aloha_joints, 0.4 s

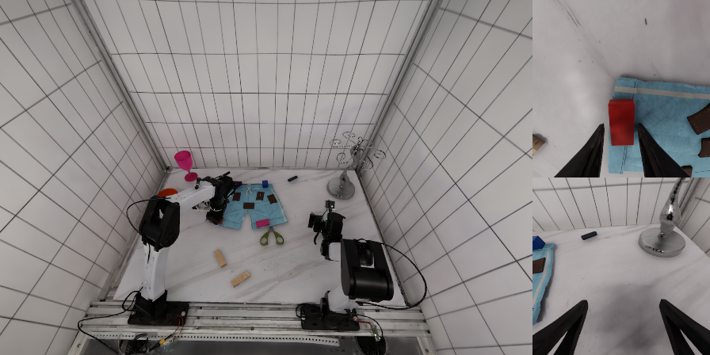R joints -5 89 23 39 -1 1, 384 -330 67, 89 -5 -45, -7 -100 -3, 93. L joints -25 125 98 -66 -10 -108, 378 160 35, 2 17 -99, 99 -13 -1, 41. Camera -124 -89 880, 67 2 -74, 2 -100 -1
[-0.439, 2.181, 1.714, -1.154, -0.176, -1.885, 0.44, -0.085, 1.554, 0.397, 0.688, -0.023, 0.013, 1.00]

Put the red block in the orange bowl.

[-0.430, 2.177, 1.684, -1.119, -0.181, -1.868, 0.39, -0.085, 1.554, 0.397, 0.688, -0.023, 0.013, 1.00]
